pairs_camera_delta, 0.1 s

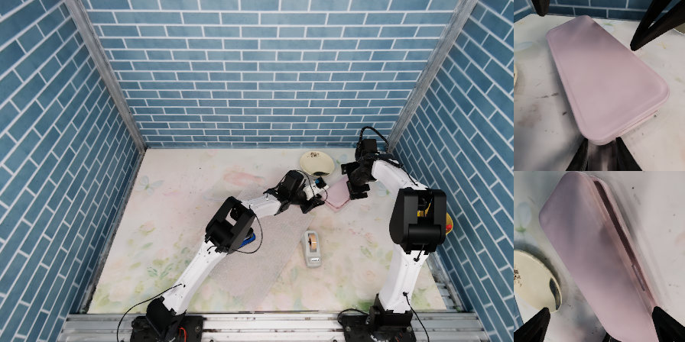R 354 54 1013, -6 32 94, 17 94 -31, 93. L 253 116 1042, 87 13 47, 23 74 -63, 26. Camera 887, 0 -64 -77

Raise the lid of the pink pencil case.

R: position x=+0 y=+0 z=+0 rotation rx=+0.0 ry=+0.1 rz=+0.0 grip=+1 | L: grip=-4
